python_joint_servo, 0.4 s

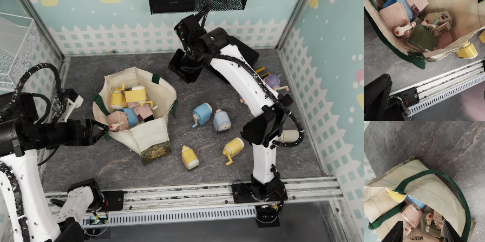R joints 35 114 128 -73 -10 65, 366 -8 265, 30 44 -85, -38 -76 -53, 43. L joints 14 51 80 -95 39 18, 149 238 298, 47 -51 -72, -28 -86 43, 94. Camera -158 1 873, 49 -3 -87, -6 -100 0
right.servo_j([0.604, 1.992, 2.240, -1.281, -0.178, 1.142])
right.gripper.move(0.043)
left.servo_j([0.248, 0.897, 1.396, -1.657, 0.679, 0.307])
left.gripper.move(0.094)

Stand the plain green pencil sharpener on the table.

right.servo_j([0.817, 1.989, 2.075, -1.230, -0.265, 1.476])
right.gripper.move(0.044)
left.servo_j([0.439, 0.914, 1.291, -1.393, 0.904, 0.426])
left.gripper.move(0.095)
